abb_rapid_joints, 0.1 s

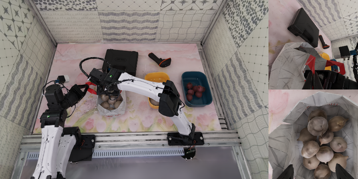R joints 66 123 117 -64 15 63, 242 128 146, 35 19 -92, 3 -98 -19, 68. L joints 3 29 30 -28 30 -47, 229 230 217, 79 -48 -37, 4 -57 82, 4. Camera -188 4 925, 49 -3 -87, -3 -100 1
T_ROB_R: MoveAbsJ [66.0,123.0,117.0,-64.4,14.5,62.7], vmax, fine, tool0;
T_ROB_R: g_MoveTo 68.3;
T_ROB_L: MoveAbsJ [3.0,28.5,30.5,-28.1,30.2,-47.4], vmax, fine, tool0;
T_ROB_L: g_MoveTo 3.7;

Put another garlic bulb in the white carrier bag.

T_ROB_R: MoveAbsJ [70.5,116.8,125.3,-79.1,16.2,67.0], vmax, fine, tool0;
T_ROB_R: g_MoveTo 68.7;
T_ROB_L: g_MoveTo 0.2;
